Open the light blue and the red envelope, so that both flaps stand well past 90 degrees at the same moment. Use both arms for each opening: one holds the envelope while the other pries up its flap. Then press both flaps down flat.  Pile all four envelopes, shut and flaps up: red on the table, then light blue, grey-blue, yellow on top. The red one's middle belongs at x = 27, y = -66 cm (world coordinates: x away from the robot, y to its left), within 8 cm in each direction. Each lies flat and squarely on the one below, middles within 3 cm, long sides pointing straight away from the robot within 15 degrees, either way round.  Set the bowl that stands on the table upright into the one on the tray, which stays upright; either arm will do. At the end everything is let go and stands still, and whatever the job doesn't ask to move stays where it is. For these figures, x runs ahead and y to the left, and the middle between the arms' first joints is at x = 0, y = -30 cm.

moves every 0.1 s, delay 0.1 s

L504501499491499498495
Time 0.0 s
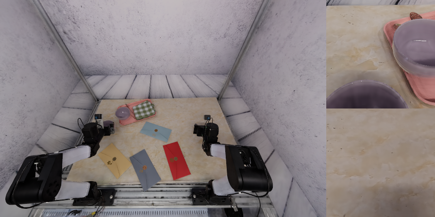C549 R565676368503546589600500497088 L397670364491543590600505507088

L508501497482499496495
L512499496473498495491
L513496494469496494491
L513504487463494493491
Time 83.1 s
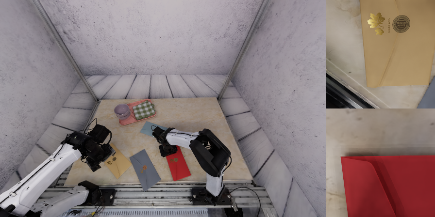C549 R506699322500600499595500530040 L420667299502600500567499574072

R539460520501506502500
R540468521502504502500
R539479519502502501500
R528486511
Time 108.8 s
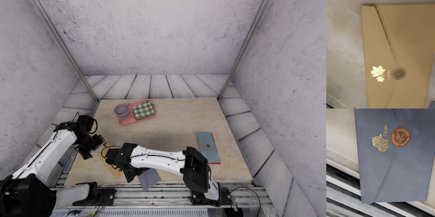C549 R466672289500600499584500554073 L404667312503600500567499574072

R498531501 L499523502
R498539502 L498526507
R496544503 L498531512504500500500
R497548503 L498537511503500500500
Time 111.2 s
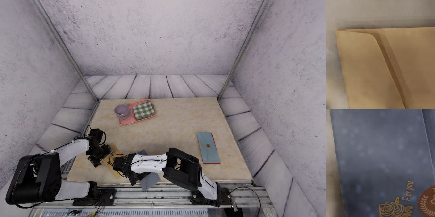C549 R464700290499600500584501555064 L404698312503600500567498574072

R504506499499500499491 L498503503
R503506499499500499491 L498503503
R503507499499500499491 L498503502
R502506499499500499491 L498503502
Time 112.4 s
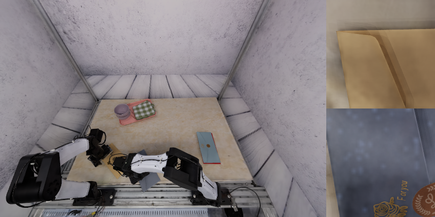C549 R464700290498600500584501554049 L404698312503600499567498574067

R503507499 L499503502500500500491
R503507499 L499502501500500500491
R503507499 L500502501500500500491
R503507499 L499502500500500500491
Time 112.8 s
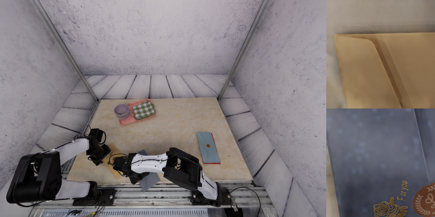C549 R464700290498600500584501554049 L404698313503600500567498574054

R503507499 L499502500500500500491
R503507499 L500502499500500500491
R503507499 L500502500500500501491
R504507499 L501502500500501501491
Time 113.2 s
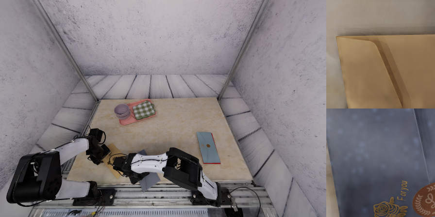C549 R464700290498600500584501554049 L404698312503600500566498575045

R503507499 L501502501500501500491
R503507499 L501502501500501500491
R503507499 L501502501501501500495
R503507499 L501502501501501500495
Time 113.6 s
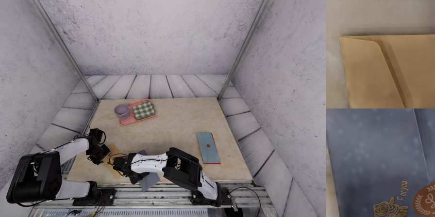C549 R464700290498600500584501554049 L403698312503600499566499575043

R503507499 L501502501500501500495
R503507499 L501502501500501500506
R503507499 L501502501
R503507499 L501502501
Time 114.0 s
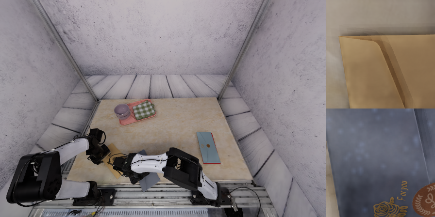C549 R464700290498600500584501554049 L403698312503600499566499575043

R503507499 L501502501
R503507499 L501502501
R503507499 L501502501
R504507499 L501502501
R503507499 L501502501
R504507499 L501502501
R503507499 L501502501
R503507499 L501502501
R504507499 L501502501
R503501499 L501496501
R503495499 L501490501
R503484499 L501480501
R503474499 L501469501
R513460503500501499500 L514459505
R519447508500503501500 L528454506501502500500
R529451514501505502500 L540466505500503500500
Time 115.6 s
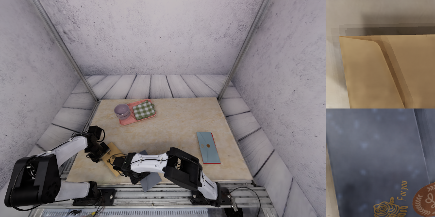C549 R467698290503600498584499554049 L405691314503600500567498574043

R537457518501506503500 L544479502
R543470518501506503500 L543488501497498500500
R530479512501504502500 L528492500497496500500
R526481512502503504500 L528492504499496500500
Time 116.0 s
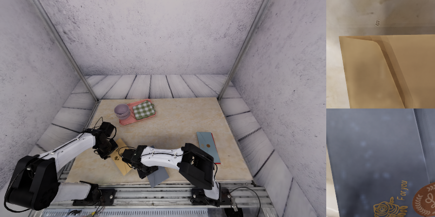C549 R479691294504600497588498547049 L419687316503600500573497569043

R524481515502504506500 L531491506500496500500
R532481517502505506500 L541491509500498501500
R520479517503504506500 L530491508
R518480516504503507500 L526495508501497501500
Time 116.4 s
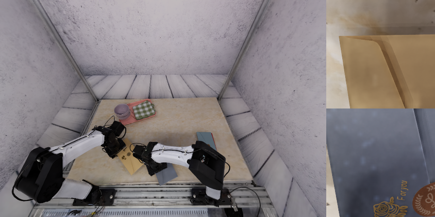C549 R491690297505600496591497541049 L430687317503600498574499568043

R522482516504503506500 L525500508501497501500
R533483518503504505500 L532503510
R522482518504504506500 L526500509
R521483518504503506500 L514502508503497500500
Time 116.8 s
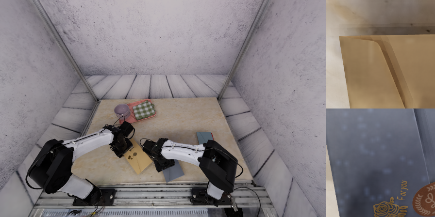C549 R501690301504600495594497535049 L439690318502600497574501567043

R523485517504502506500 L505505507503497500500
R533485519504504505500 L502511505502498500500
R523484517504503505500 L501510502
R521484517505502505500 L499504499
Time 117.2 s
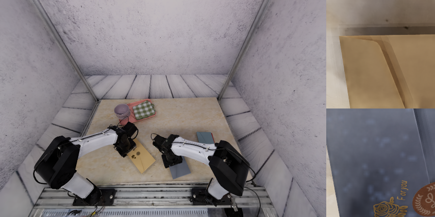C549 R512689305503600495596498529049 L442693320503600499573498568043

R525486517505502504500 L500498500
R535487519504503503500 L499496499
R525486517505502503500 L499496498
R524486517505501503500 L498496497
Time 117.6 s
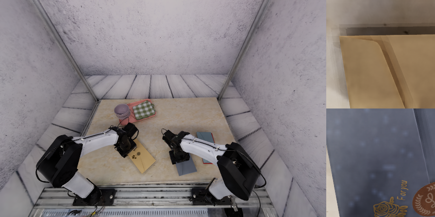C549 R522689308502600495597500522049 L443694321504600499573498568043

R528487517505501502500 L498496497
R537487520505504502500 L498496498
R526487516505502502500 L499496498
R526487516505500502500 L499496499
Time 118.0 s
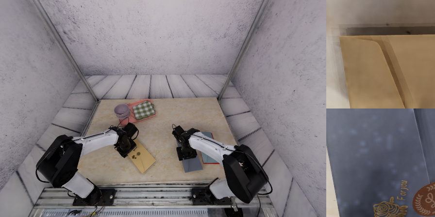C549 R532689312501600495599500516049 L442694320504600499573498569043

R529488517505500501500 L499496500
R538488520505503501500 L500497501
R527487516506501501500
R527487516506500501500
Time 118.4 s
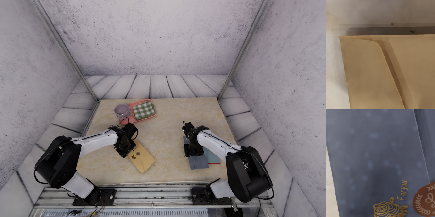C549 R542689316500600494600501509049 L442693320503600499572499569043

R530487518506500501500
R539488522506503501500
R527488519506501500500
R523492519506499500500
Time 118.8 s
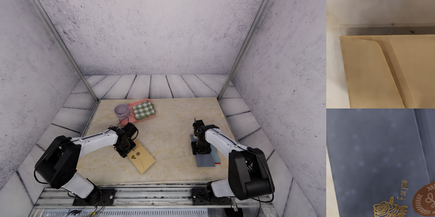C549 R553688318499600495600501503049 L442693320503600499572499569043

R520495520506499500500
R523496521506501500500
R521496521506501500500
R515493520506499499500
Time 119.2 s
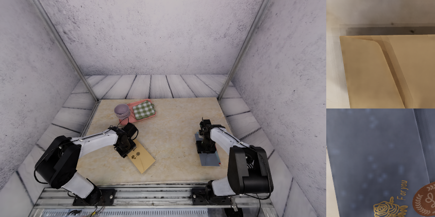C549 R560691320498600494600502501049 L442693320503600499572499569043

R509495518506498499500
R505496517507498499500
R504497516507498499500
R504498513506499499500
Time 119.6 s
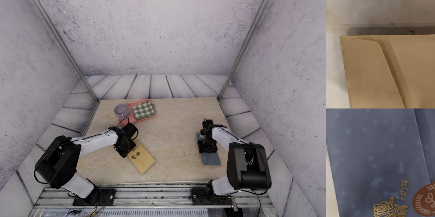C549 R563693322498600495600502501049 L442693320503600499572499569043

R504500510505500499500
R504501507504500499500
R504500507504500499500
R503497508504500499500
